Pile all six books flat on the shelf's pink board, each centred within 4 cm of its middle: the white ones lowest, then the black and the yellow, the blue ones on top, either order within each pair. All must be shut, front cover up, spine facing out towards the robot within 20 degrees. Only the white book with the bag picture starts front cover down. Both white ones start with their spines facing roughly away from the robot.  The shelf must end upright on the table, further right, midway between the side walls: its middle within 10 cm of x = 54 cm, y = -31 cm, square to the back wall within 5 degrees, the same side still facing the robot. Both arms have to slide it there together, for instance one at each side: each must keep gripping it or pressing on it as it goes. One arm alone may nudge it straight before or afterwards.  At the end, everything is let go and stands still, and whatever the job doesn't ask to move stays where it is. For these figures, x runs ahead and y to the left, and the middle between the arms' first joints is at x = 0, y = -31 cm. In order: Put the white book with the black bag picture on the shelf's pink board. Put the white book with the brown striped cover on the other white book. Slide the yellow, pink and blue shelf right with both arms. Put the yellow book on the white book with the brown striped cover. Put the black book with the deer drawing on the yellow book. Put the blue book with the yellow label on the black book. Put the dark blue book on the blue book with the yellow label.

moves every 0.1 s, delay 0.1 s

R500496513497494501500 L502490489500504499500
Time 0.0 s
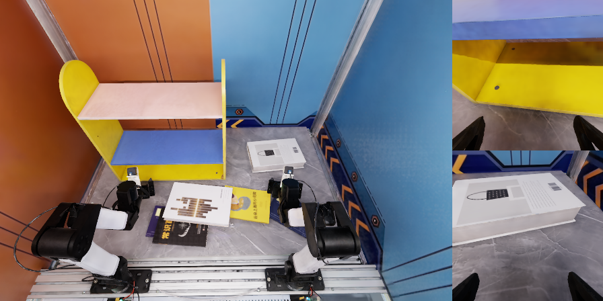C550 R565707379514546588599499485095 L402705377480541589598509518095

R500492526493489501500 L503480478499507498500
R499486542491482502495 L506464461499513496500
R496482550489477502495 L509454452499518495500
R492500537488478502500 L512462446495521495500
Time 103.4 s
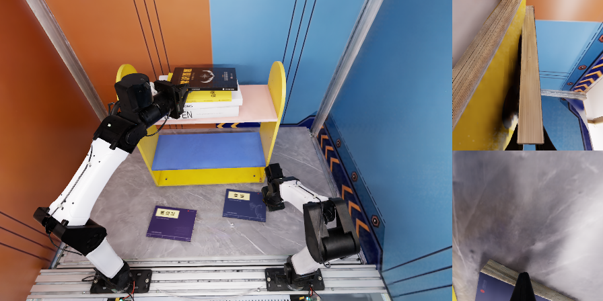C550 R547716356497597524520525405000 L470594391548511587500401512012

R499484499500500503500 L499495499
R499493496498500503500 L500495499
R499493499499501503500 L500496499
R499492501500501503500 L500495499
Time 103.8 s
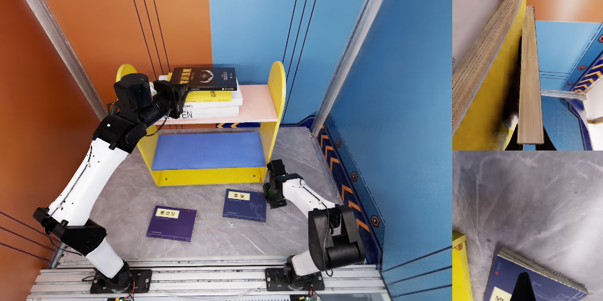C550 R547712356496597525520525405000 L470594391548511587500401512012

R499492503 L500496499
R499492504 L500496499
R499495503 L500496499
R500497501 L500497500
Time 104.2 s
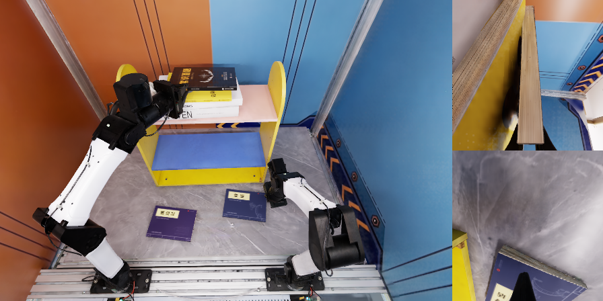C550 R547711356494597525519525405000 L470594391548511587500401512012

R500498501 L501497500
L501497500
L501497500
L501497500
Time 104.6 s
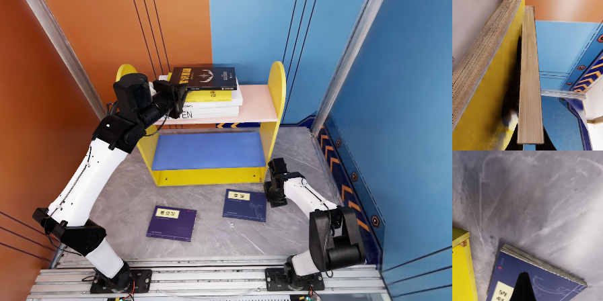C550 R547710356494597525519526405000 L470594391548510587500401512012

L501497500
L501497500
L501498500
L501498500
L500498500
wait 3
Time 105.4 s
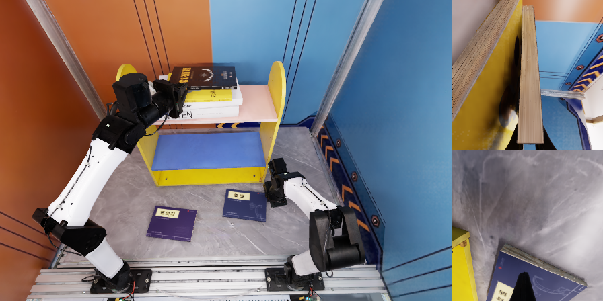C550 R547710356494597525519526405000 L470593391548510587500401511012

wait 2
R489499493501499500500 L500500501498500500514
R478498485502498499500 L500499501495500500500
R463498470503496499500 L500499501493500500515
R454504455502495499500 L503513506487500502500
R456510444501496500500 L496540470482500506500
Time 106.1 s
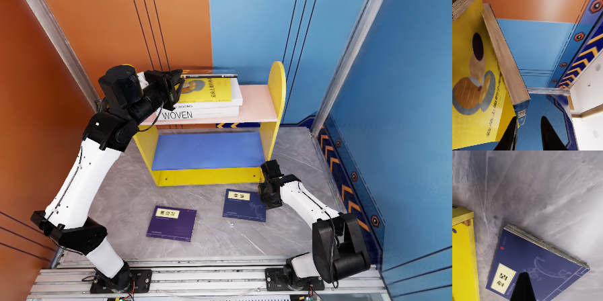C550 R538707353492595530523531408000 L468580387548498587493400502027

R462512442502498500500 L489563433478500509500
R476520452502500500500 L486570424478500510500
R486527463502502499500 L482540427487499507500
R497534480501505498500 L485539456490497506500
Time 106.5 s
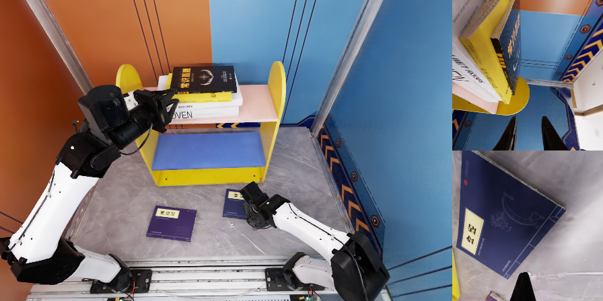C550 R524709335486594532532535412000 L464583365551504586494401508027

R503536492500505498500 L497568481486496509500
R503528499501504499500 L526599512480497513500
R503524501 L547608530479498514500
R503517500 L558608537480498514508
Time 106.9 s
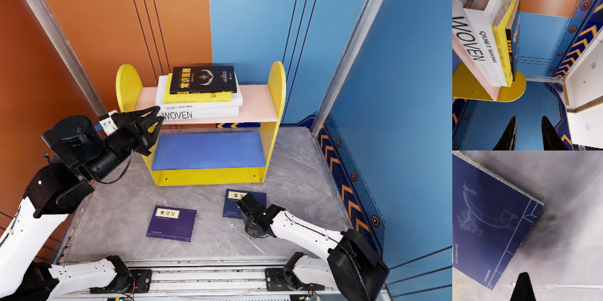C550 R523716332487594533528535411000 L461589352550503587491401508027

R504513499 L561610536482499513508
R505512496499500497500 L557610527483498512508
R506513495498500496500 L552609520485498511500
R507513494498500496500 L547610512486498511506
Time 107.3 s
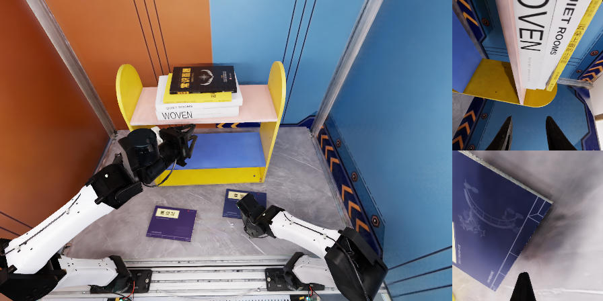C550 R522717333485593535527537411000 L479613360551516585498402520037

R508513494498500495500 L543613507487498512500
R507511494498500496500 L537616500487498513506
R504506497 L533618494488498513500
R501503498 L525620487489498514506
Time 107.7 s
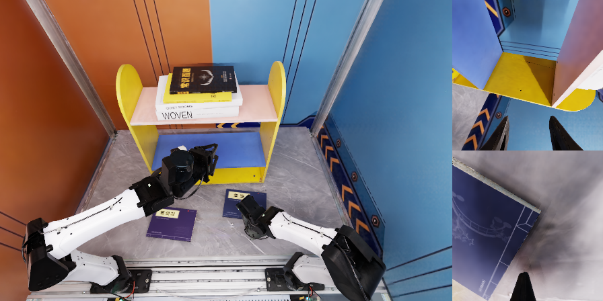C550 R524720332488594533527535410000 L493638361551523583502403526045

L518621483489497515500
L509620477490497515507
L502619474491497515505
L493613471492497516506
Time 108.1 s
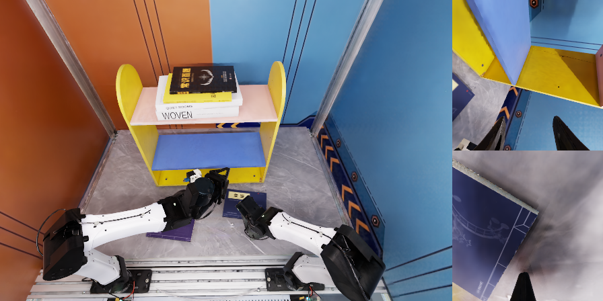C550 R524720332489594533528535411000 L502665354551530581507405531052

L486605472493497516500
L482588476494496515500
L479576480494496514500
L480559488495496513500
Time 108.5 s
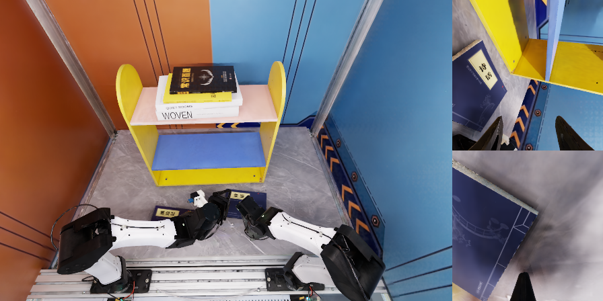C550 R524720332489594533528535411000 L502685346550534580511406533057

L480550493494497514500
L481546496494497515500
L481547496494498516500
L481549496494498517500
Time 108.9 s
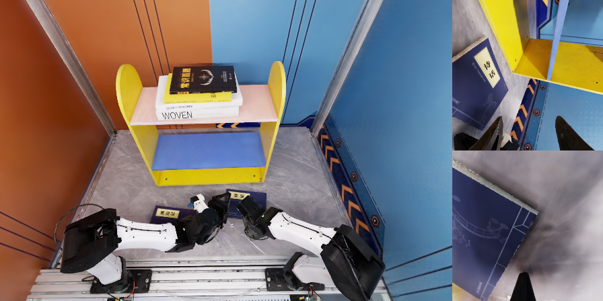C550 R524720332489594533528535411000 L502687344550531581507406532057

L481550495493498518500
L482546495494499517500
L486534496495499514500
L489522497496499510500
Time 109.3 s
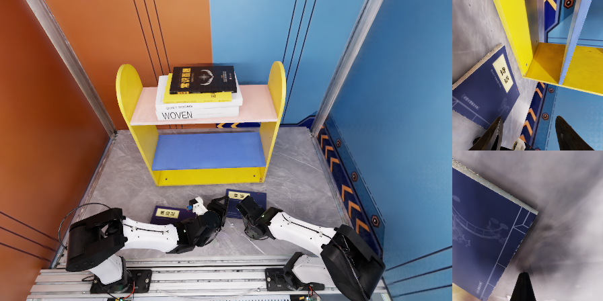C550 R524720332489594533528535411000 L500694344546537580514407535057

L493514498497500507500
L495510499498500505500
L497506499499500503500
L499503499
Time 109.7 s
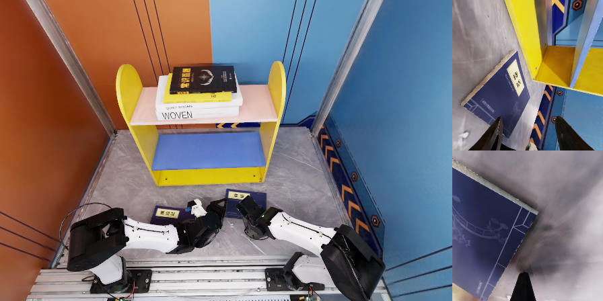C550 R524720332489594533528535411000 L498698343543542580519409537057

hold
hold
hold
hold
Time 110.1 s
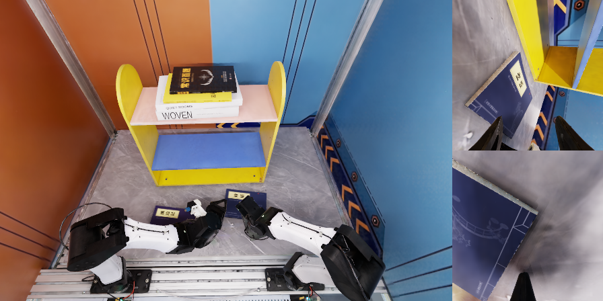C550 R524720332489594533528535411000 L497699343543543579521410538057

R501500505500501500500
R502500511501502500500
R502499516502503501500
R501496520503503502500
R501496521502502501500
R501496521
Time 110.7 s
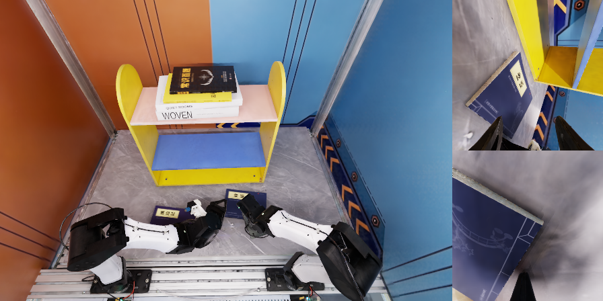C550 R525721334490594534525535410000 L497699343543543579521410538057

R500500500500500500500 L500500500
R500500500
R500500495
R501500497
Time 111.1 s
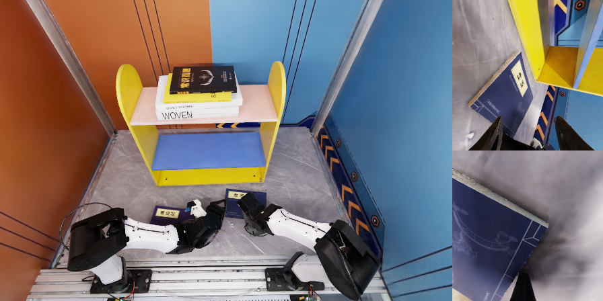C550 R525721336491594534525535410000 L497699343543543579521410538057

R501500497 L501498500
R501500497
R501500497
R501500497
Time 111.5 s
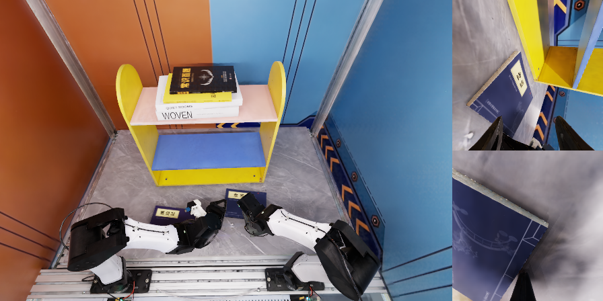C550 R525721336490593534525536410000 L497699343543543579520410538057

R501500497
R501500498
R500497502
R500495505500501500500 L501500500
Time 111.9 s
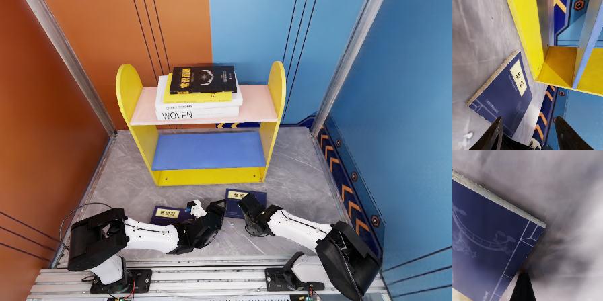C550 R525721335490593534525536410000 L497699343543543580520410538057

R501494510
R501494514
R502494519
R500494522
R499494524
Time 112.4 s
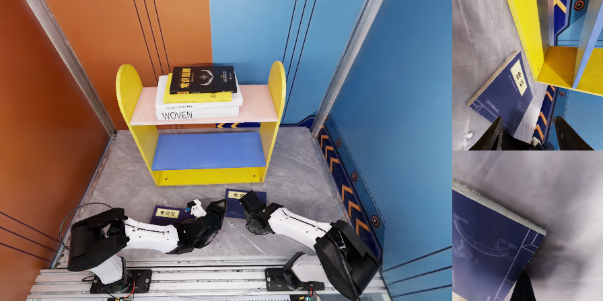C550 R527721336491594533524534409000 L497699343543543580520410538057

R499494525503498501500
R500494526503498501500
R499493527504498501500
R499493528504498501500 L512504503
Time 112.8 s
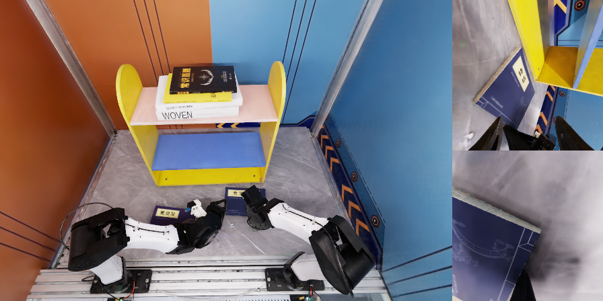C550 R528721340491595531524533409000 L497699343543543579521410538057

R499493528504498501500 L523510505
R496493534505498502500 L534514507
R493493540506499502500 L539512507
R491490544507499502500 L537507507501499497500
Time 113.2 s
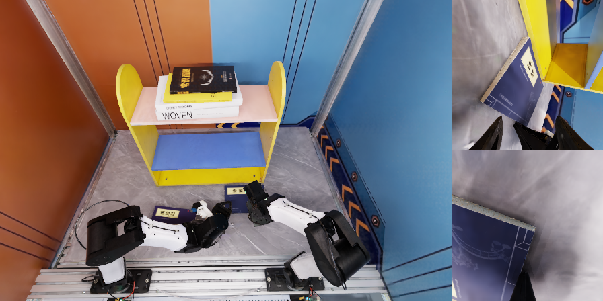C550 R529721345492595531524532408000 L503706344542545579524411538057

R490486545506499502500 L533504507501499496500
R491476538506498502500 L521502505501499497500
R493467537508499502500 L511501503500499497500
R493461538512500503500 L505500502500499497500
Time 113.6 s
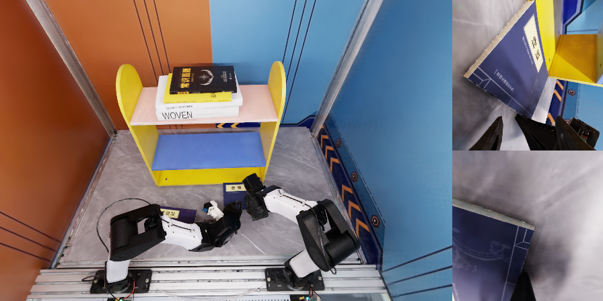C550 R528720348492597525526526407000 L512710346542545579524411538057

R493464538514500503500 L504497502500499497500
R493463539515501504500 L504496502501499497500
R493462540516501504500 L504496501
R492460541516501504500 L503496501
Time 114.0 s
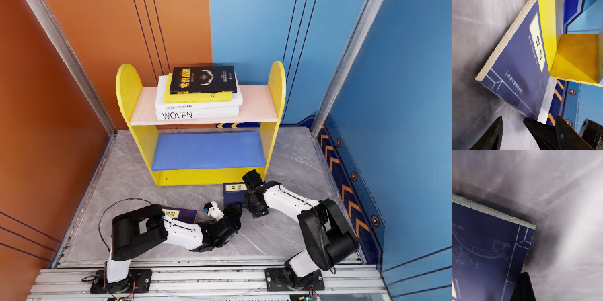C550 R528718348493597522527523406000 L512710346543545579523411538057

R492461541517501504500 L503496501
R492462541517501504500 L503496501
R492462541517501504500 L503497501
R492462541517501504500 L503497501
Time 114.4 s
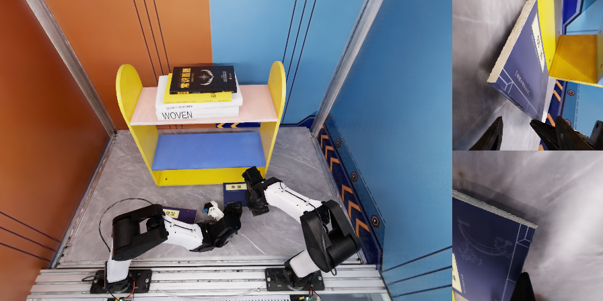C550 R528714349493597521527522406000 L513710346543544579522410538057

R493464540517501504500 L502498500
R493467540517501504500
R493470539517501504500
R493473537517501504500
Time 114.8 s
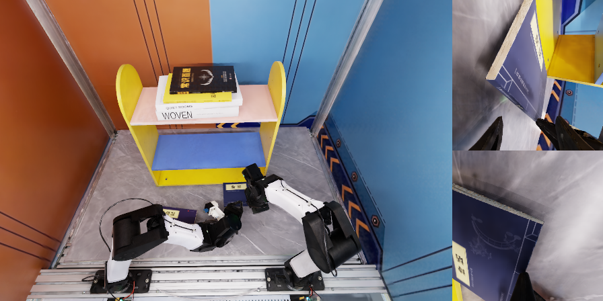C550 R528710351492597524526525407000 L513709347543543579521410538057

R496479526512500502500
R498483521510500502500
R498484519509500501500
R498485517508500501500
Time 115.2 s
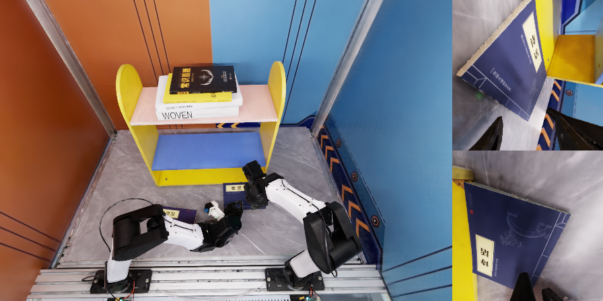C550 R527708356490595530525531408000 L513709347543543579521410538057

R498488513506500501500
R499494507503500501500
R501499502
hold
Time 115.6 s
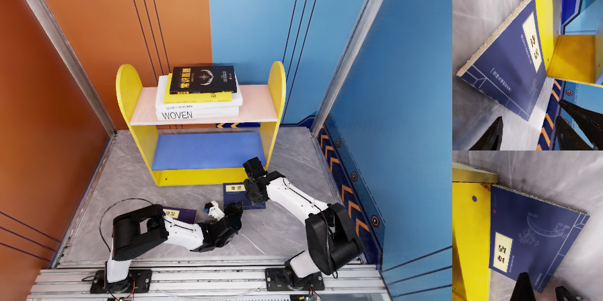C550 R526704360489593536525538411000 L513709347543543579521410538057

hold
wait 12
R499500486 L492492498
R500499474 L485484497
R501510459498500499500 L475477494
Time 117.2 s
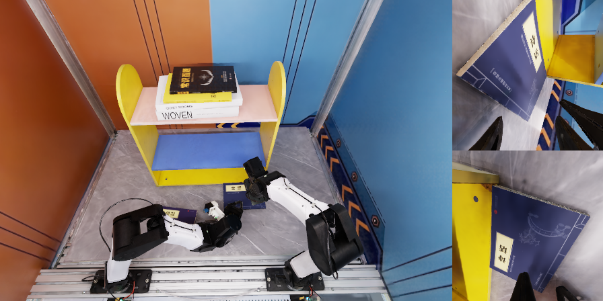C550 R526703359489592537525539411000 L513709346543543579521410538057

R502524449495501498500 L468470491
R504537456494502497500 L470473491
R506541468495503497500 L472481492
R505537485498503498500 L480494495498500503500
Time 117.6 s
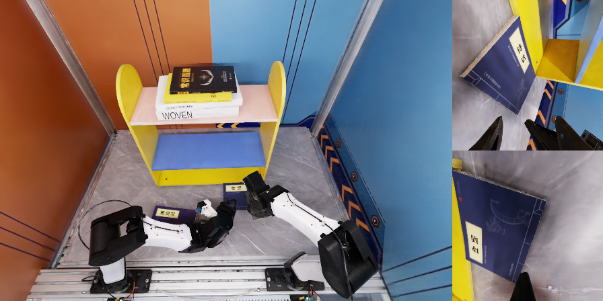C550 R526709345488594533526535410000 L506700344544541580518409537057

R502532495 L485502497498500504500
R500524501 L489504498498500504500
R500520501 L491504498498500503500
R500516500 L491503499
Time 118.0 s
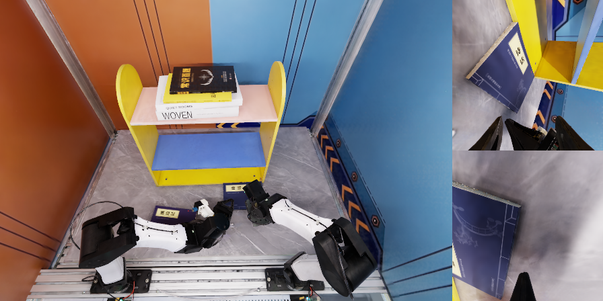C550 R527716343488594533525535410000 L504699343544542580519409537057

R501515498 L492501499
R503516496499501497500 L493500499
R504517494498501496500 L496499500
R504515494498501496500 L498501500
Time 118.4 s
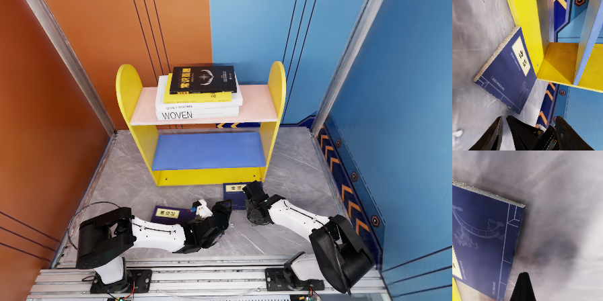C550 R526718345487593535524537410000 L502699343543543580521410538057

R504513494498501496500 L499502499
R504512494498501497500 L500502499
R505512493498501497500
R505512493497501496500
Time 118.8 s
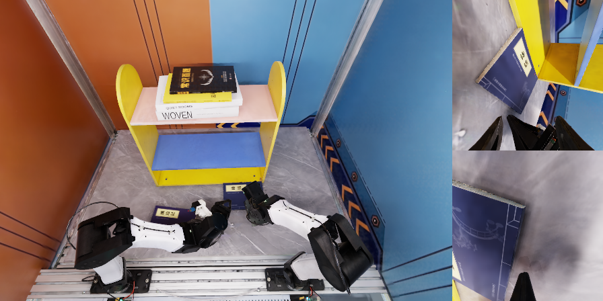C550 R526719345487593535524537410000 L502699343543544579521410538057

R504510494497501497500
R502505497
R502503498
R502502498
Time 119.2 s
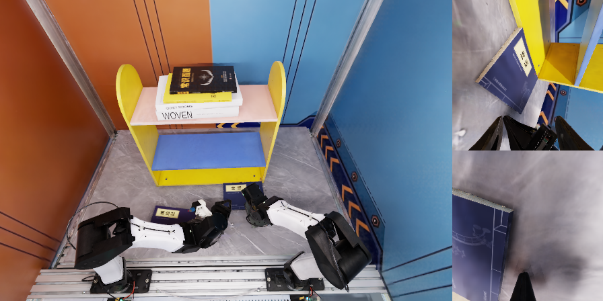C550 R527721344489594534524535410000 L502699343543544579521410539057

R501499498
R499496499
R500497504500500499500
R500497510
R499497515501499500500
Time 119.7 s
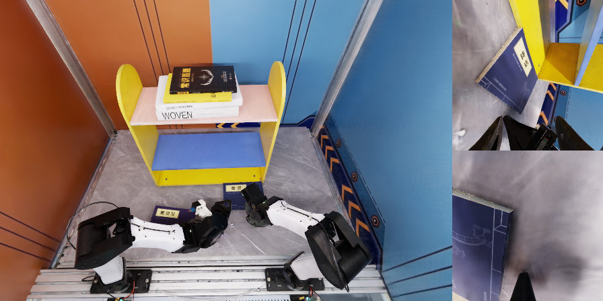C550 R527721344490594534524535410000 L502699343543544579521410539057

R497496517
R496496523502499501500 L512509504
R495496529 L523518507
R494493534 L531525510
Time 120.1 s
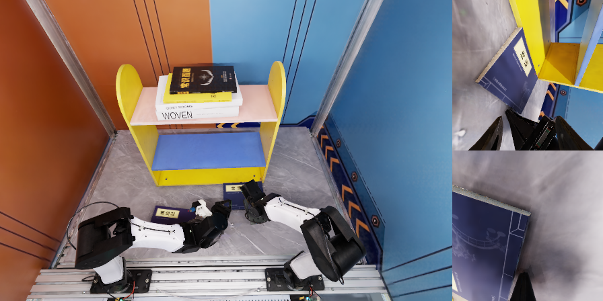C550 R526721348491594534524535410000 L503700343543544579521410539057

R494489536503499501500 L533526510
R494479537506499502500 L523517507
R494470538510499503500 L516508504502500497500
R493463540512500504500 L509504501
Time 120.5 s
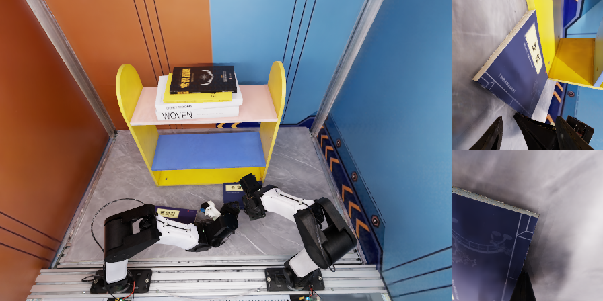C550 R526721349492596526525527407000 L509708346542546579523411539057

R493463540514500504500 L507503501
R493461541515501504500 L506503501
R493461541516501504500 L504504501
R492459542517501504500 L504505501
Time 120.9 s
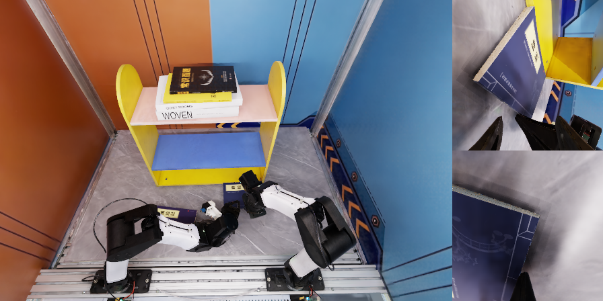C550 R526718348493597521527523406000 L511708346543544579521410538057

R492459542517501505500 L504505501
R492459543518501505500 L503504501
R492458543518501505500 L502500501
R492457543519501506500 L502497501
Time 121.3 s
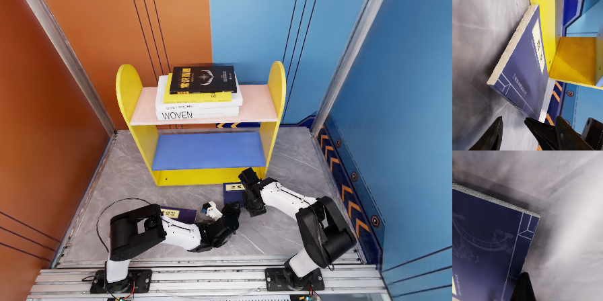C550 R526716349494598520527521406000 L511710346543544579521410539057

R492458543519501506500 L501498501
R492461543519501506500
R492463543519501506500
R492465542519501506500
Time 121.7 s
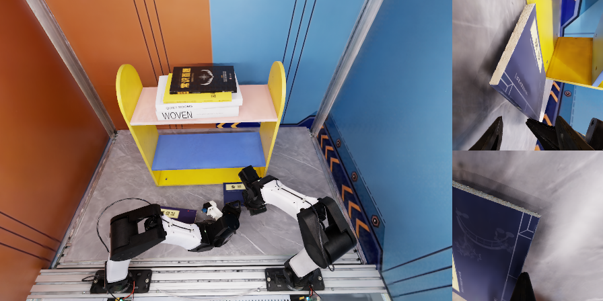C550 R526714349494598519527520406000 L512709347543543580520410538057

R492465542520501506500
R492466542520501506500
R492466542520501506500
R491466542520501506500
R491466542520501506500
R492466542520501506500 L500501510
R491466542520501506500 L500501520
R492466542520501506500 L501500524
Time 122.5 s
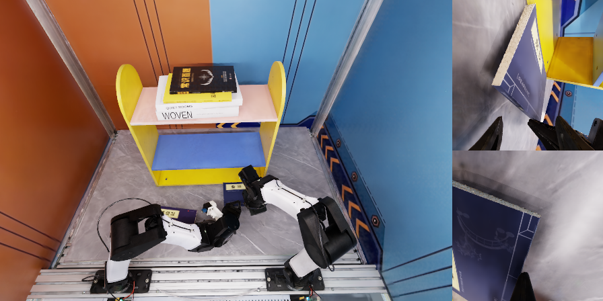C550 R526714349494598519527520406000 L512709347542543580521410538057

R492466542520501506500 L501498526
R491466542520501506500 L502497517
R491466542520501506500 L504497509499503499500
R494475527520501506500 L503496502500502493486
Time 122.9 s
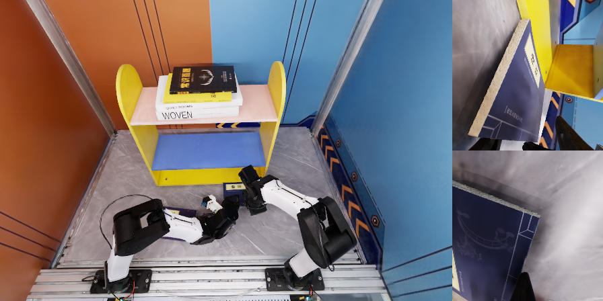C550 R526714349494598519527520406000 L510710354540543581521410538057

R496485512520501506500 L501494500502500486486
R498496497519501506500 L498491500503499480476
R500507484514502504500 L497488499504497476483
R498504487508501504500 L499490499503498480478
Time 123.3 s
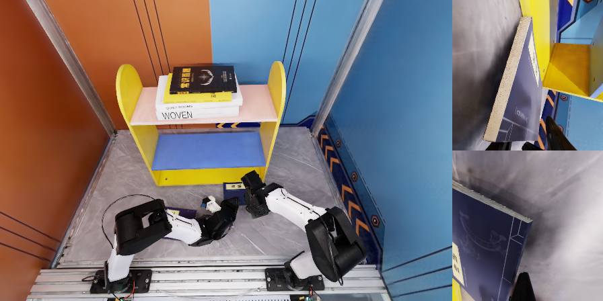C550 R527714347492595530526531409000 L510710354544538581514408536032

R497497499507502504500 L501492499502498485486
R510487508507502504500 L500494500501499490479
R525484506506501503500 L499497499501499492485
R539484501504500502500 L498499499500499495493
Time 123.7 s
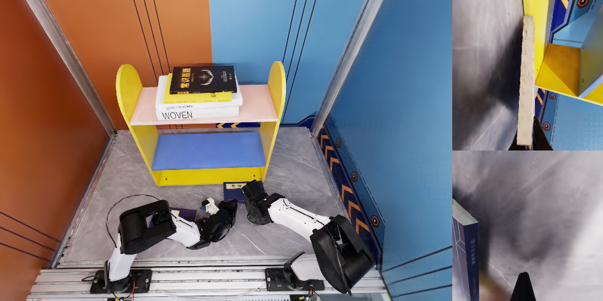C550 R529716344491594534525535409000 L510709354547531583503406534008

R543485498502498502500 L498503498500500497494
R541489493500495502500 L497486493499500498494
R539490491499493502500 L497472487
R538490490499492502500 L494447480500500498494
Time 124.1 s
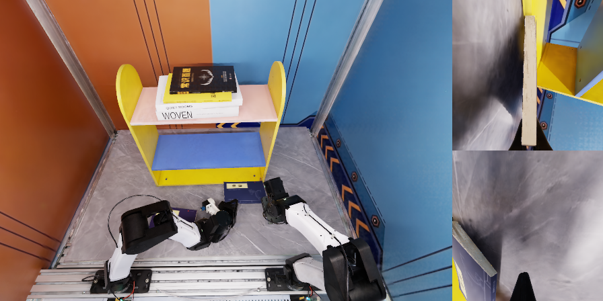C550 R545713345493593537518538409000 L511708353547530583502406533007

R537490490499491502500 L492424475
R521492492500491502500 L482402480504498495494
R505493494501490502500 L471395487507497496494
R493493498502490502500 L463397492508497499494
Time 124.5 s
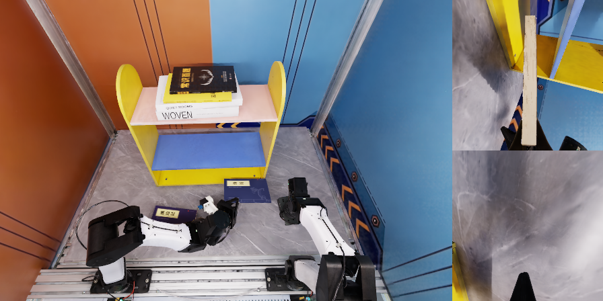C550 R559712343494593535518536408000 L510686345550527583500405531007

R493493500502493503500 L460400495509497502494
R495493500502495503500 L462399495510498503494
R495493501502496503500 L462396494511499502494
R496493502502497502500 L461396494511500503494
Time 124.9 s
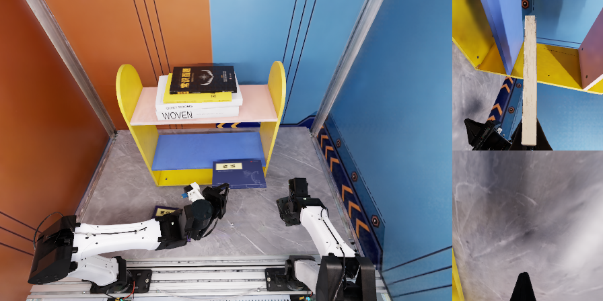C550 R557711342491593535523536410000 L500654343548518586498402521007

R497495502 L460397493511500503494
R499496503 L459397493510500503494
R500496503 L458398493510499503494
R501496503 L457401493510499504494
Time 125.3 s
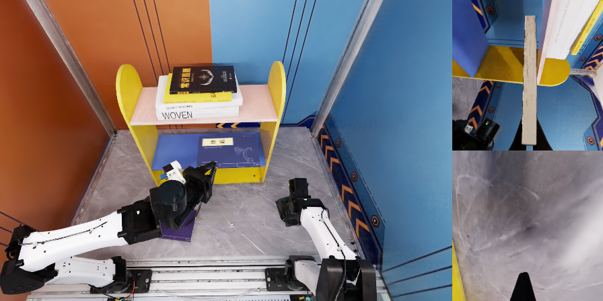C550 R556711342489593535525536410000 L491625341548509587498401511007

R501497503 L457404492510500504494
R501497504 L460416492509500504494
R501497503 L466428493508501504494
R501498502 L477451495506501506494
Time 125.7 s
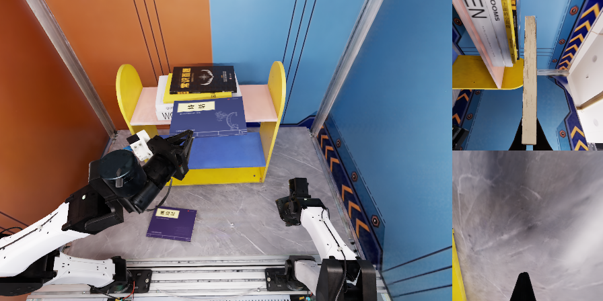C550 R556710342489593535525537410000 L479591339546498589496400500007

L486468497504502507494
L494486497502503506494
L497494497501503504494
L498497497501503501494
